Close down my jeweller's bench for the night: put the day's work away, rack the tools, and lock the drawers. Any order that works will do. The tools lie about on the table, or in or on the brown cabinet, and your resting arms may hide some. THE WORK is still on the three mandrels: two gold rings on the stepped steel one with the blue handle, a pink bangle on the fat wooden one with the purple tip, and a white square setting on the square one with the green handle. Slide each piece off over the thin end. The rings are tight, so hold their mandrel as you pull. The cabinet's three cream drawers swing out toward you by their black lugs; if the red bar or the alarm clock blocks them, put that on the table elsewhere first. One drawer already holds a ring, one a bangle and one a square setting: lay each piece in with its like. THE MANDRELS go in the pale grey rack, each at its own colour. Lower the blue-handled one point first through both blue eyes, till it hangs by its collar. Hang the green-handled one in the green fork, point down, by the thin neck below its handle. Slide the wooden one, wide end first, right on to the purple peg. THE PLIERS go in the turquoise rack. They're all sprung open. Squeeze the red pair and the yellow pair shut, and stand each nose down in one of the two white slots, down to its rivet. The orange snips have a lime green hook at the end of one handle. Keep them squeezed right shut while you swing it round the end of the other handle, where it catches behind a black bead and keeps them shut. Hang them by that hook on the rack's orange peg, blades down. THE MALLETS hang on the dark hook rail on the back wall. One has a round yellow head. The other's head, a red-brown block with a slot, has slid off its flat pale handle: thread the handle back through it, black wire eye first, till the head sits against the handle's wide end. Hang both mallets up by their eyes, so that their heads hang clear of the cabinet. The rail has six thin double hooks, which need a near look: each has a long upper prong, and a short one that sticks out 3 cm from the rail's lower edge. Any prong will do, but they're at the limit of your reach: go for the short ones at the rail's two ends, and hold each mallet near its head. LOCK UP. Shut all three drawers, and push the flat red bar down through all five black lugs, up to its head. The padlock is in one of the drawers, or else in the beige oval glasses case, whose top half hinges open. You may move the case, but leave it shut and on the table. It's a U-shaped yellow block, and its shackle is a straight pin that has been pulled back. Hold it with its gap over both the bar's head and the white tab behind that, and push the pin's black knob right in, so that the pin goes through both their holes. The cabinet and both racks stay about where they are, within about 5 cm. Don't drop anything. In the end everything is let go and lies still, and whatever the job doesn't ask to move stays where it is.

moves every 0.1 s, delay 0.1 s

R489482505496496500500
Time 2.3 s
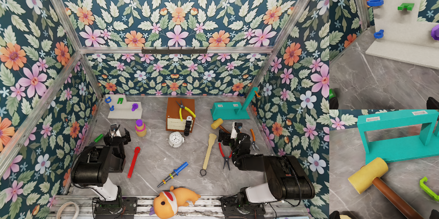C550 R594706376504542591600506493093 L428704377470526592595506530094

R478463510491493500500
R465446516489490500500
R459444516486488500500
R455468506479488498500
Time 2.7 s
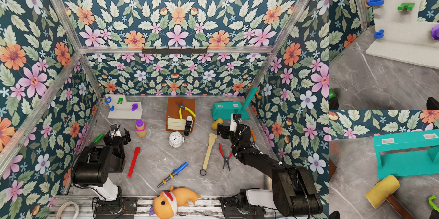C550 R585686383496541591600506502093 L428704377470526592595506530094

R453486500473489497500
R455495496475490496500
R460498496477492495500
R467500494480495495500
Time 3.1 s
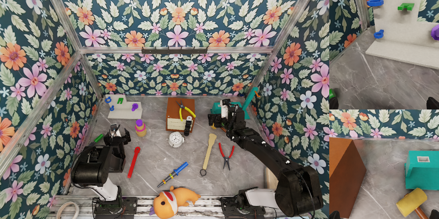C550 R569677386484557581599506516093 L428704377470526592595506530094

R467499495482496495500
R465496496485496495500
R464494497486495495500
R463496497487495494500
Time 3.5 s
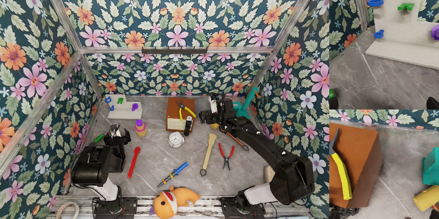C550 R555674386480568571597504523093 L428704377470526592595506530094

R463498497487495494500
R466501496488496494500
R478504495490498495500
R484505495492499495500
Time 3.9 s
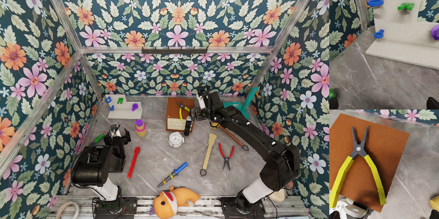C550 R542672387478575562595503531093 L428704377470526592595506530094

R486505496493499495500
R484503498494499495500
R484502499495499496500
R488502498496499497500
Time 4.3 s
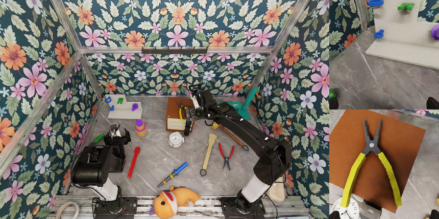C550 R537673386479579557594501533093 L428704377470526592595506530094

R491502499496500497500
R492502499497500497500
R491501500497500498500
R491501499497500498500
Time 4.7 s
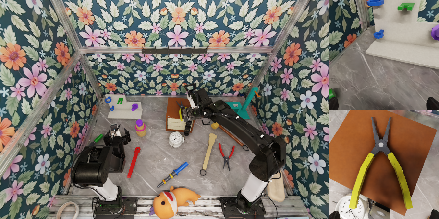C550 R534674386479581555594500535093 L428704377470526592595506530094

R492501500497500498500
R495500500
R498501500
hold
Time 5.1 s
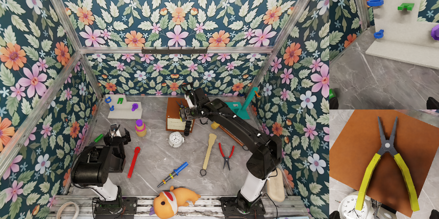C550 R532674386479582553593500536093 L428704377470526592595506530094

hold
hold
hold
hold
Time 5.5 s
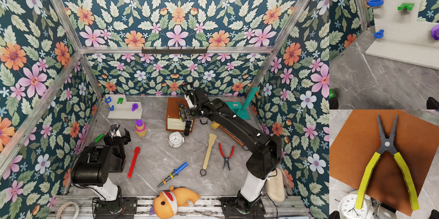C550 R532674386480582553593500536093 L428704377470526592595506530094

hold
hold
hold
hold
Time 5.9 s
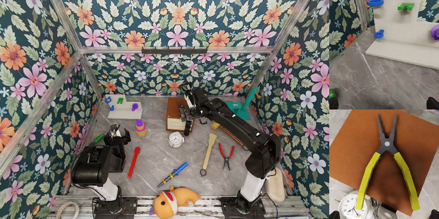C550 R532674386481583553594500535093 L428704377470526592595506530094

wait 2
R498509510
R497516518500501499500
R496520523
R497515521
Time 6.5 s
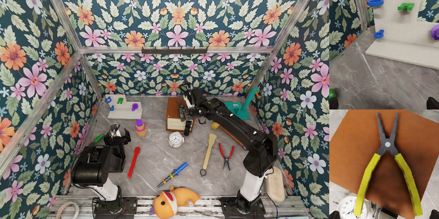C550 R531679388482584551594499535093 L428704377470526592595506530094

R498509519
R499503518504501502500
R499502518504501502500
R500504517503500502500
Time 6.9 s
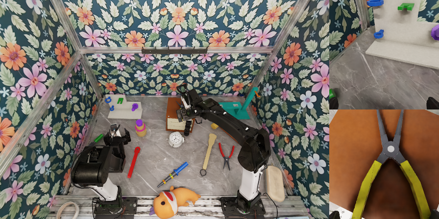C550 R529683391482585550594499534093 L428704377470526592595506530094

R501505516503500501500
R502506510
R503508505
R503509501
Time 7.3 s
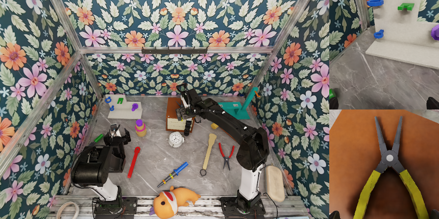C550 R528683393482583552594499534093 L428704377470526592595506530094

R505511498
R504510497
R503509496
R503509496498498501500
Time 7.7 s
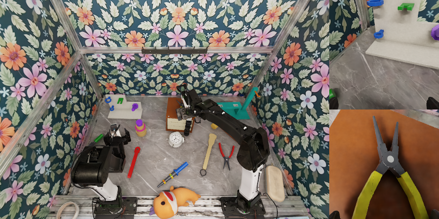C550 R529684394483582555595497532093 L428704377470526592595506530094

R503509495498498501500
R503509495497498501500
R502509495497498501500
R502509495497498500500
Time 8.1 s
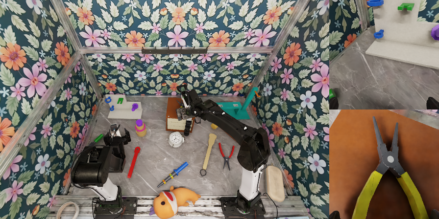C550 R529684394483581556595498533093 L428704377470526592595506530094

R502508495497498500500
R502509495496498500500
R502508496496499499500
R502509496496500499500
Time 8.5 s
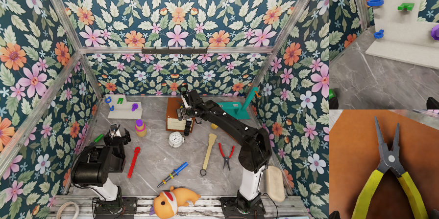C550 R530683394481581555594499534093 L428704377470526592595506530094

R501508496497500499500
R501508496497500498500
R501508496497500498500
R501508496497500498500
R501507497497500499500
R501507497
R501507497
R501507497
R501506497
R501506497
R501506497
R501506497
R501506497
R501506497
R501506497
R501506497498500499460
R501506497498500499460
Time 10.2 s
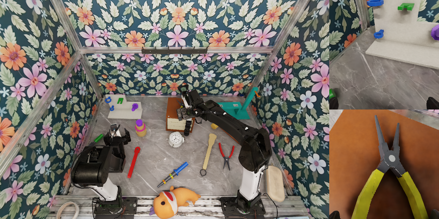C550 R531684395483581556594497533076 L428704377470526592595506530094

R497506496497499500460
R492506493497498500460
R494508493497498500460
R497496501502500500472
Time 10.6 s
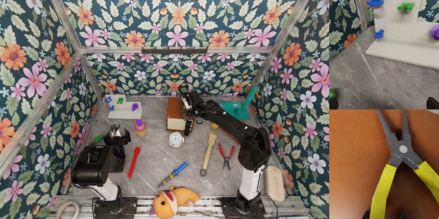C550 R531686393481584551594500535024 L428704377470526592595506530094

R498495503503501500477
R498495503503501500477
R498495503503501500477
R498495503503501500490
R498495503503501500490
R498495503503501500490
R498495503503501500490
R498495503503501500490
R498495503503501500490
R498495503503501500490
R498495503503501500490
R498495503503501500490
R498495503503501500490
R498495503503501500490
R498495503503501500490
R498495503503501500490
R498495503503501500540
R498495503503501500540
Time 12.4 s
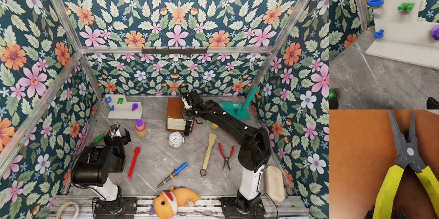C550 R530686393481584551594500535030 L428704377470526592595506530094

R499495504503501500540
R506496507504504498533
R508496507504504498527
R510496508504505497513
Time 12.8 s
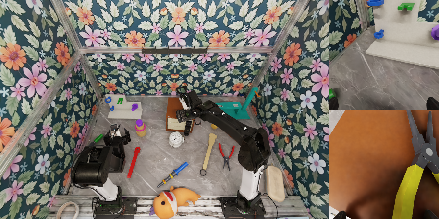C550 R527686391477584550592503539091 L428704377470526592595506530094

R511497508503505497500
R511497508503505497500
R511496508504505497500
R514484500504505497500
R517472492503505497500
R520461484503505497500
R521449477504504498500
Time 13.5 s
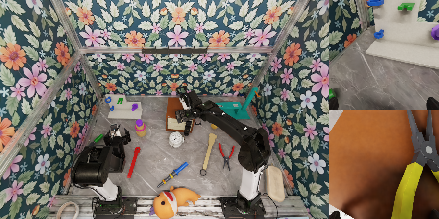C550 R529686389479586547593501538092 L428704377470526592595506530094

R515449485507504500500
R508450497511503502500
R501451509515503505500
R498450514517502506500
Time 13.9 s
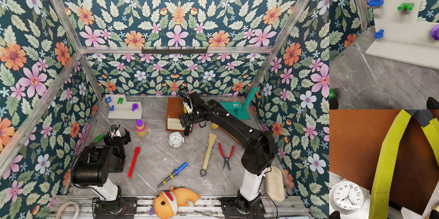C550 R534686381486591538593499536092 L428704377470526592595506530094

R496449517518502507500
R496448517518502507500
R495450517518502507500
R493457516516501507500
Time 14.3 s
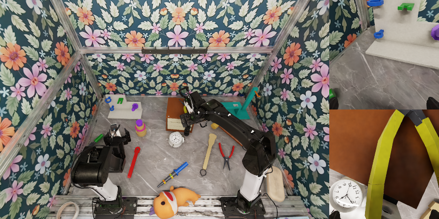C550 R535681382485589544594498535092 L428704377470526592595506530094

R493471513512501505500
R494488509506500503500
R495501505
R497505502
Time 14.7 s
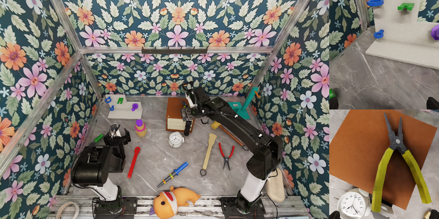C550 R533672385482583553594499534092 L428704377470526592595506530094

R498506501
R499507500
R499507500
R499507500
R499507500
R499506499
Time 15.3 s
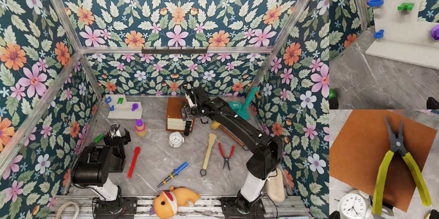C550 R533672385482582553594499534092 L428704377470526592595506530094

R499504499
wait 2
R506501501
R510501502499498500500
R513501503
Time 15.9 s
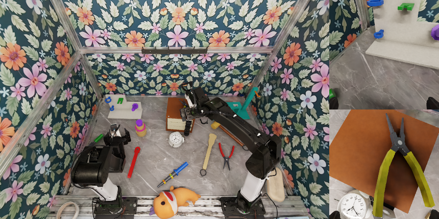C550 R533673385481583553594500535092 L428704377470526592595506530094

R515501503
R516501503500498499500
R515500502
R515498502501497499500
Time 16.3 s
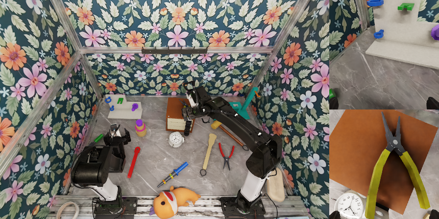C550 R536674386481584551593500536092 L428704377470526592595506530094

R515496502501497500500
R512495501
R509494499
R506493498
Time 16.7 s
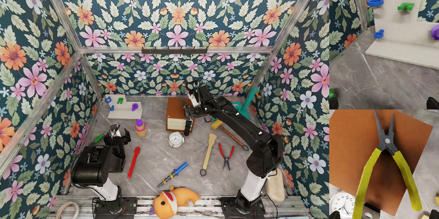C550 R538675388480584551593500537092 L428704377470526592595506530094

R506493497
R506493498
R506493498
R506493498
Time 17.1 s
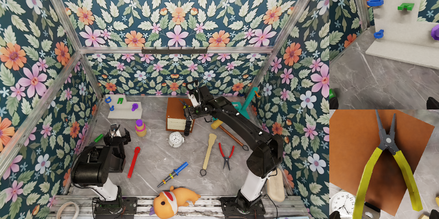C550 R538675387480584550593500538092 L428704377470526592595506530094

R505493499
R503496499
hold
R500502500
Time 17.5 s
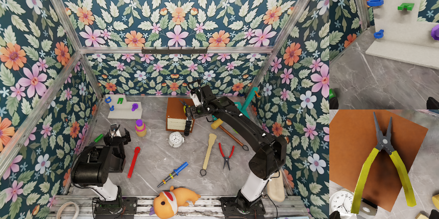C550 R540673387479583552593499538092 L428704377470526592595506530094

R500502500
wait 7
R500502501
R500502501
R500502501
R500502501
R499502501
R499502501
R499502501
R499502501
R499502501
R499502500
R500502500
R500502500
R500502500
R500502500
hold
hold
hold
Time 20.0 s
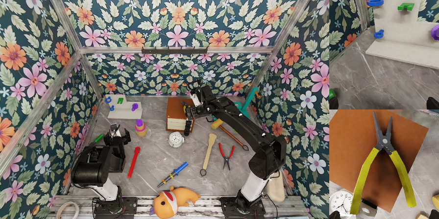C550 R540673387480583552593499538092 L428704377470526592595506530094

hold
R495510510
R492518518
R490522523500499499500
R491517522
R492506520503499501500
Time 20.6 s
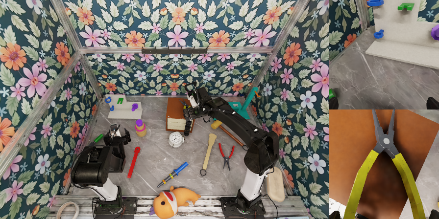C550 R538684391482586548593499538092 L428704377470526592595506530094

R492496519505499502500
R493493517505499502500
R493493516505499502500
R495493514504499502500
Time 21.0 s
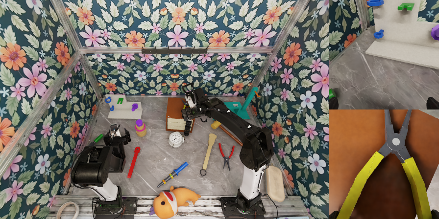C550 R536686395481585549593499538092 L428704377470526592595506530094

R497494508504499501500
R498495503503498501500
R499497499503498501500
R500499497
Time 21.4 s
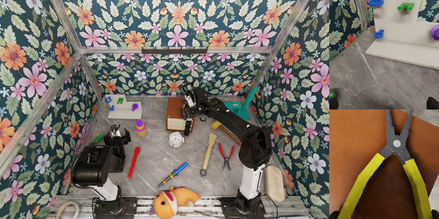C550 R535686396480584550592499538093 L428704377470526592595506530094

R501498496
R501498496
R501498496
R501498495
